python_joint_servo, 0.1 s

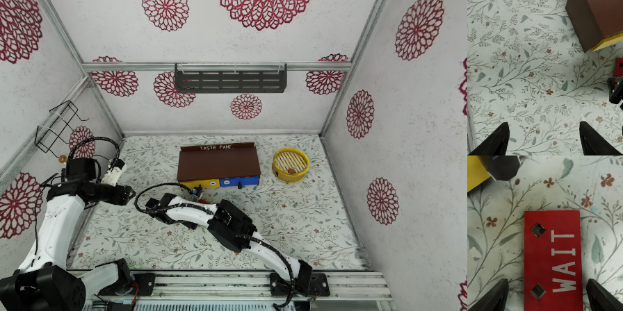R joints 66 145 122 -71 28 98, 263 99 23, 44 -23 -87, -51 -86 -3, 78. L joints 15 66 58 -55 15 26, 272 331 191, 50 -14 -85, -27 -96 0, 72. Camera -139 -87 894, 64 1 -77, 0 -100 -1
right.servo_j([1.156, 2.524, 2.129, -1.241, 0.491, 1.717])
right.gripper.move(0.078)
left.servo_j([0.261, 1.148, 1.015, -0.957, 0.261, 0.456])
left.gripper.move(0.072)

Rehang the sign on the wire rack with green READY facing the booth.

right.servo_j([1.146, 2.534, 2.109, -1.230, 0.493, 1.698])
right.gripper.move(0.079)
left.gripper.move(0.073)
